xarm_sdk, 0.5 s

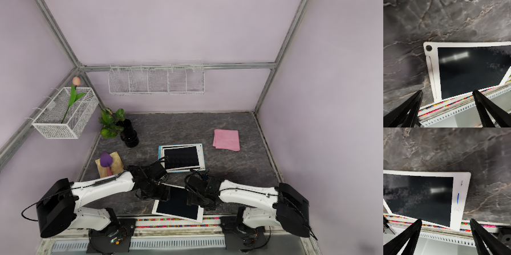R 89 -99 48, 3 22 -98, -16 -96 -22, 87. L 122 94 45, -7 -23 -97, -19 -95 24, 90. Camera -112 -61 874, 64 -1 -77, -2 -100 0
right.set_servo_cartesian([88.8, -98.9, 47.7, -167.4, 0.5, -9.4])
right.set_gripper_position(826)
left.set_servo_cartesian([121.9, 94.1, 45.2, 166.1, 1.6, -11.5])
left.set_gripper_position(848)

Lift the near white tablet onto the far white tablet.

right.set_servo_cartesian([91.0, -98.6, 24.9, -168.2, 0.1, -10.8])
right.set_gripper_position(821)
left.set_servo_cartesian([124.5, 91.3, 27.9, 166.3, 0.6, -11.2])
left.set_gripper_position(849)
